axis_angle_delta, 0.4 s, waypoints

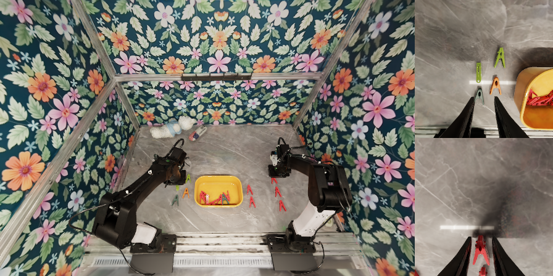R 337 -316 19, 20 0 -98, 1 -100 0, 34. L 261 216 104, 19 1 -98, 1 -100 0, 32. Camera -109 54 904, 63 1 -77, 0 -100 -1

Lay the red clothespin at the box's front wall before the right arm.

right position: -1.8 3.5 4.2; rotation: 0.01 -0.53 0.85 10.8; gripper: 2.8
left position: 0.0 0.0 0.0; rotation: -0.28 -0.87 0.41 0.6; gripper: 3.2
